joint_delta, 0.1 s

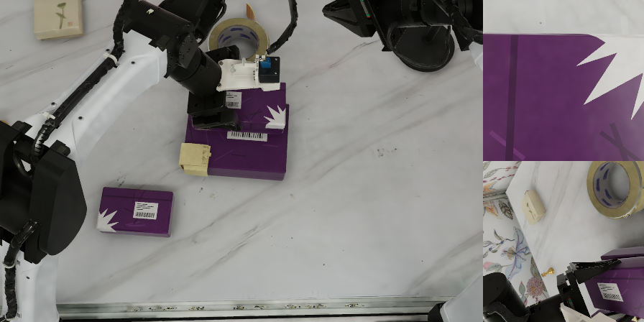R joints 10 102 107 -54 -35 59, 427 -129 282, 41 66 -63, -39 -50 -77, 0. L joints -30 123 109 -60 27 61, 377 2 110, -2 -50 -87, -100 8 -2, 78. Camera -1 5 851, 35 -1 -94, -2 -100 0

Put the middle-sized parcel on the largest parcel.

L507491490496524514488
